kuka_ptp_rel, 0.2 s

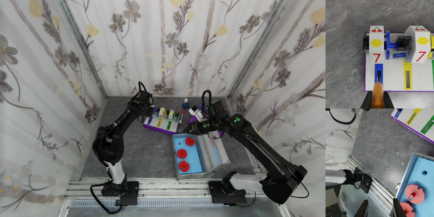R joints 32 72 79 -57 -32 27, 217 -62 296, 15 73 -67, 34 -67 -66, 32. L joints -19 103 87 -41 0 -2, 436 162 171, 51 -15 -85, -31 -95 -1, 15. Camera -127 73 901, 63 -1 -77, -1 -100 1

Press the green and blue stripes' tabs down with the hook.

R: GRIP(31.9)
L: PTP_REL {A1 -0.03, A2 0.75, A3 0.25, A4 -0.11, A5 -0.01, A6 -0.02}
L: GRIP(0.0)
